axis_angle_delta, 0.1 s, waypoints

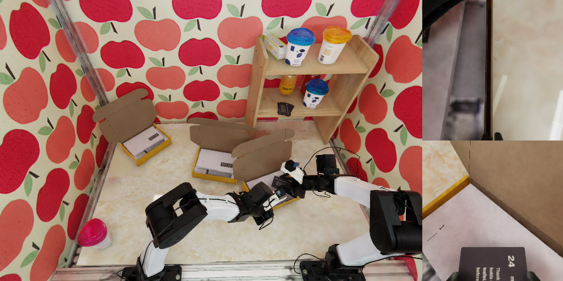R 306 -189 89, 35 73 -58, 90 -44 -2, 52. L 215 -124 49, 26 -62 -74, -94 -35 -3, 3. Camera -132 100 888, 64 -1 -77, -3 -100 -1

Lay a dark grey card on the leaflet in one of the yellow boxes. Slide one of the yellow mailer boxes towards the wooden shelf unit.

right position: 1.1 1.1 -2.2; rotation: 0.39 -0.53 -0.76 0.2; gripper: 4.8
left position: -0.2 -0.8 -0.3; rotation: -0.88 0.33 -0.34 1.9; gripper: 0.0
